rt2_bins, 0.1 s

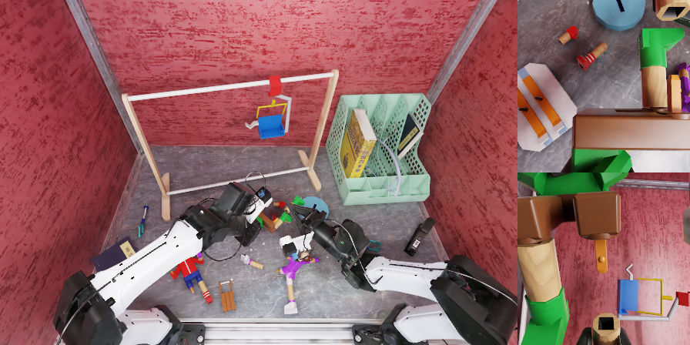R 296 -38 216, 72 70 0, -4 4 100, 16. L 257 73 190, 41 -45 -80, -72 -69 2, 24. Camera -119 73 890, 63 -1 -77, 0 -100 2

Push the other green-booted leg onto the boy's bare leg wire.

0 128 128 128 128 128 128 255 128 128 128 128 128 128 255
